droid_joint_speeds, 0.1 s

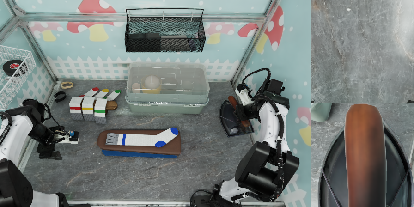R joints -31 86 77 -56 -16 -38, 326 -448 199, 48 1 -88, 14 -99 6, 28. L joints 12 83 67 -76 9 102, 234 329 137, -1 -17 -98, -100 -2 2, 84. Camera -114 -30 871, 61 -6 -79, -7 -100 2

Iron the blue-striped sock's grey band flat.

[0.16, -0.27, -0.21, -0.19, -0.16, -0.37, 1.00, 0.00, 0.00, 0.00, 0.00, 0.00, 0.00, 0.11]
